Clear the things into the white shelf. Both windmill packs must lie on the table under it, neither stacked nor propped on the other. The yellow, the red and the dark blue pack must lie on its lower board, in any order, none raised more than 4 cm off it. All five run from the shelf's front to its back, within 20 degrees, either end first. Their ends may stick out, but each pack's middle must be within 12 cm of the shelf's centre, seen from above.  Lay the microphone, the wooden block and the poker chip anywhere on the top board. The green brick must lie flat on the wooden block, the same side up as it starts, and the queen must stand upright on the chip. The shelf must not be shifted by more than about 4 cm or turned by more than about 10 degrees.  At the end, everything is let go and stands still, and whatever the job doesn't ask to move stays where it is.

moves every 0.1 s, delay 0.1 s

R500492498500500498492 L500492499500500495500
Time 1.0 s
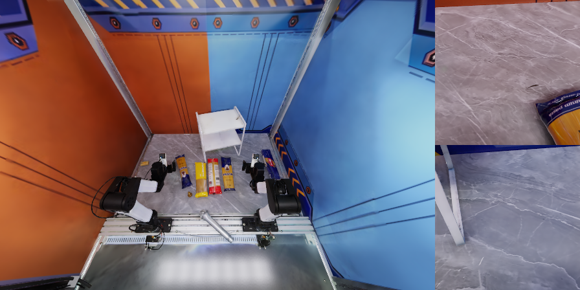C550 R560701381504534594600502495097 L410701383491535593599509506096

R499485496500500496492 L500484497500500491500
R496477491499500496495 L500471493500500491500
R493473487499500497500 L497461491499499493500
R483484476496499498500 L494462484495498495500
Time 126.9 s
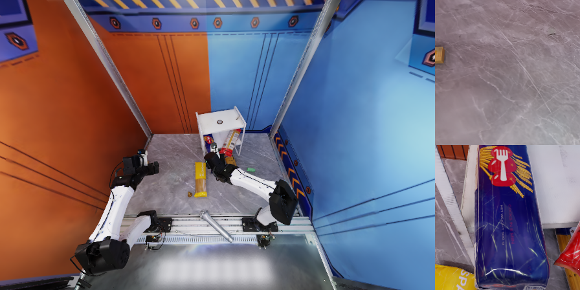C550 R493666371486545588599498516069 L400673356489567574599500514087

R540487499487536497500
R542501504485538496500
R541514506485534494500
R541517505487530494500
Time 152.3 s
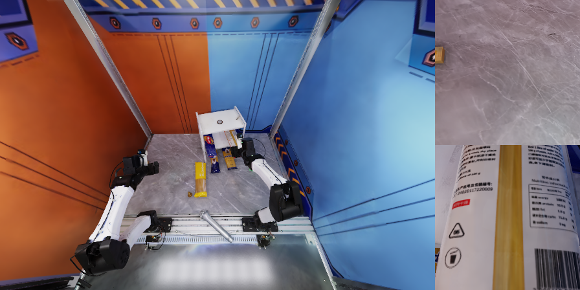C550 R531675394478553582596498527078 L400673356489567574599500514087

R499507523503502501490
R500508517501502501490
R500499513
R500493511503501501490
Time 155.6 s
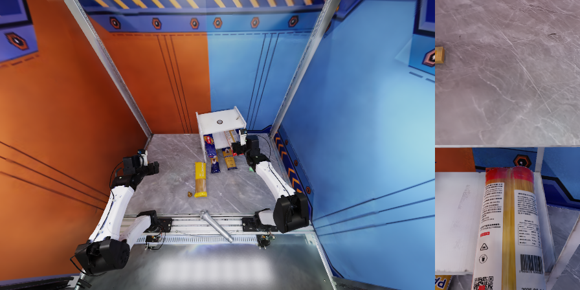C550 R534657389478540589597497525088 L400673356489567574599500514087

R473536440484487496500
R461540433485483495500
R453546432486479495500
R452549434487478495500
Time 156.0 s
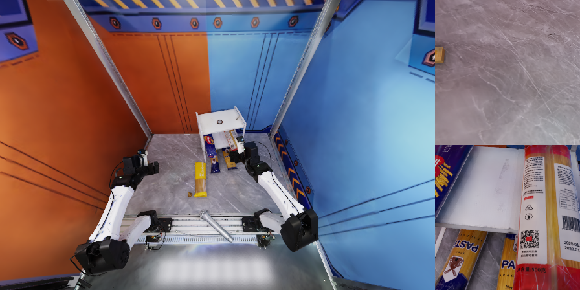C550 R524660373467544583593497538088 L400673356489567574599500514087

R451555440488478494500
R450558444489478494500
R450555447491478494500
R451549450494479495500
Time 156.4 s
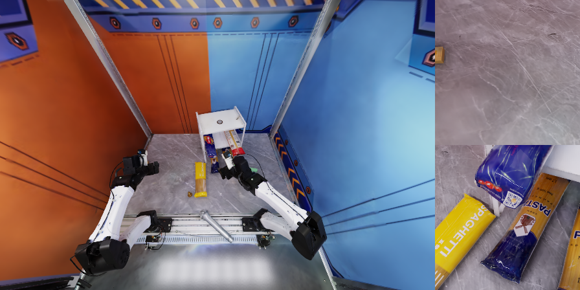C550 R506674353449552568579498561088 L400673356489567574599500514087

R450545451495479496500
R449545452495479495500
R451546454496479495500
R452544455497480495500
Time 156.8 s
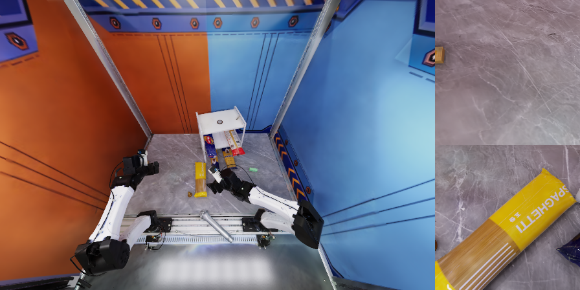C550 R488686336434555551561498580088 L400673356489567574599500514087

R460538461497483496500
R466533467498486496500
R476525476498490497500
R483522481498492496500
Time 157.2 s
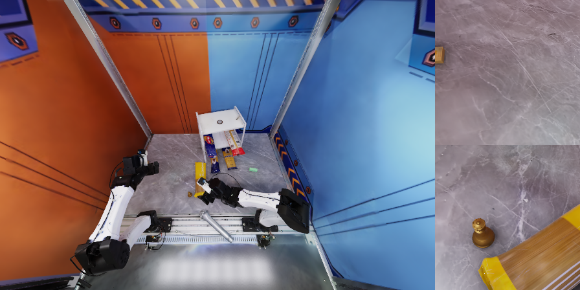C550 R474695324426557537544498590088 L400673356489567574599500514087

R492518488498495496500
R498515492498497496500
R501513494498498495500
R503514494497498494500
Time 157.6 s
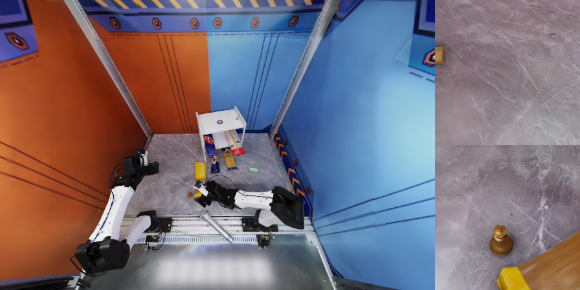C550 R470696322424555535541498591088 L400673356489567574599500514087

R504516494497498494500
R504516494497498494500
R504515494497498494500
R505512495498498495500
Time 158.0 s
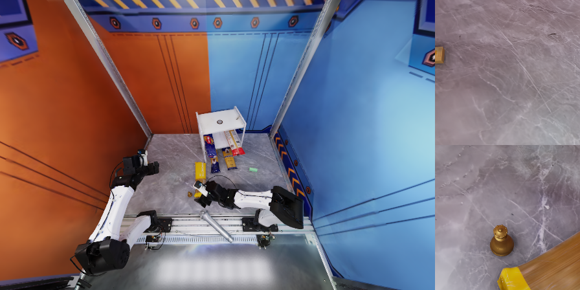C550 R470698321425556534540498591088 L400673356489567574599500514087

R504508496498499496500
R503505497499499497500
R502503498
hold
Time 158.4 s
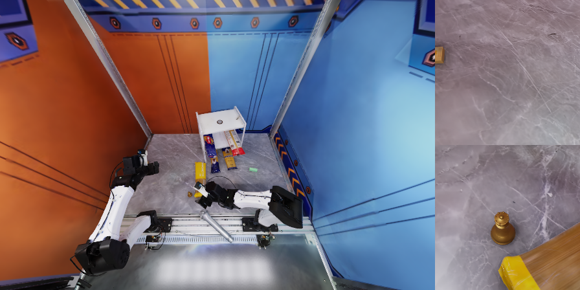C550 R471700321427559533540498592088 L400673356489567574599500514087

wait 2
R499498500
R499498501
R499498501
R499498501
R499498501
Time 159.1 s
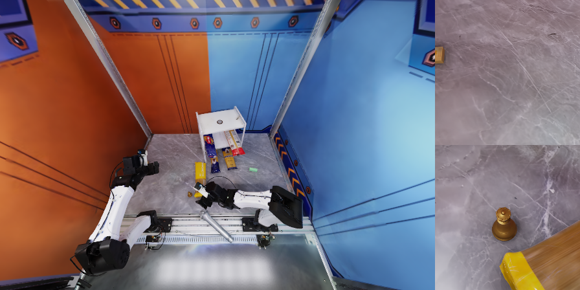C550 R472701320427560532539498592088 L400673356489567574599500514087

R499498501
R499498501
R488501504500500501468
R478504507500500501468
R462509511500500501483
R451511514
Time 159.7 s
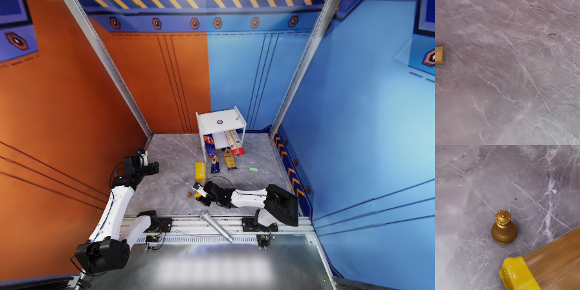C550 R468703321428562532539498592056 L400673356489567574599500514087

R451513514501501504500
R457514514502501505500
R470515511502502505500
R478514510502502505500
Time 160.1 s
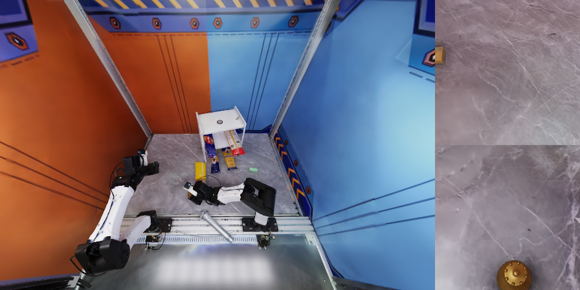C550 R455711324429563530537498593056 L400673356489567574599500514087

R484511508502502505500
R487508507502502505500
R489505506501502505500
R490503506501502504500
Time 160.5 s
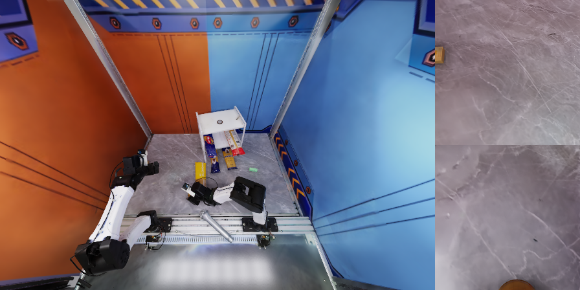C550 R451717326428563530537498593056 L400673356489567574599500514087

R492500505501502504500
R494498504501502503500
R496497503501502503500
R497498503501502502500
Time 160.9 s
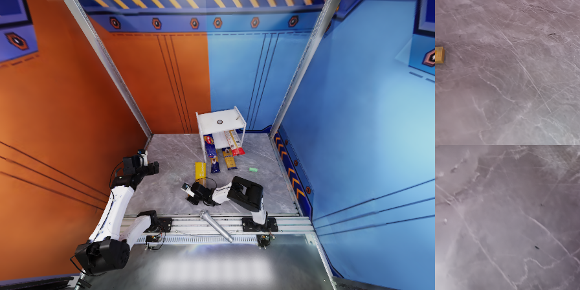C550 R450718326427562530537498593056 L400673356489567574599500514087

R497498503501502502500
R497499503500502502500
R498499503
R499500502
